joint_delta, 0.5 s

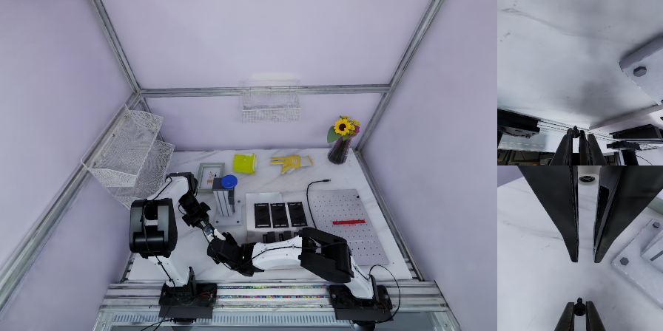R joints 79 125 79 7 28 18, 183 229 67, 58 58 -57, 72 -69 4, 8. L joints 4 100 67 -77 17 -37, 226 266 85, -31 -32 -90, 70 -72 2, 15. Camera -117 64 879, 65 3 -76, 2 -100 -3

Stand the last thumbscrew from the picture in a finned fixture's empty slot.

R474357404372395411492 L518586649483428620501
